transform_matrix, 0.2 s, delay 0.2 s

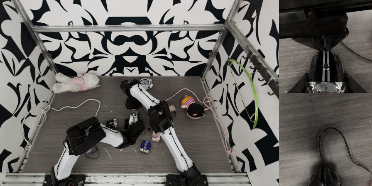R 420 -45 27, 3 -11 -99, -13 -99 10, 8. L 355 -39 18, 90 -9 -42, -11 -99 -3, 57. Camera -132 -67 891, 63 0 -78, 0 -100 0
right matrix: 0.991 -0.127 0.033 0.420 -0.123 -0.987 -0.107 -0.045 0.046 0.102 -0.994 0.027; gripper: 0.008
left matrix: 0.414 -0.107 0.904 0.355 -0.067 -0.994 -0.086 -0.039 0.908 -0.025 -0.418 0.018; gripper: 0.057

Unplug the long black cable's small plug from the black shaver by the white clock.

right matrix: 0.952 -0.177 0.249 0.477 -0.157 -0.982 -0.101 -0.049 0.263 0.057 -0.963 0.035; gripper: 0.000
left matrix: 0.462 -0.131 0.877 0.342 -0.132 -0.988 -0.078 -0.030 0.877 -0.079 -0.474 -0.007; gripper: 0.016
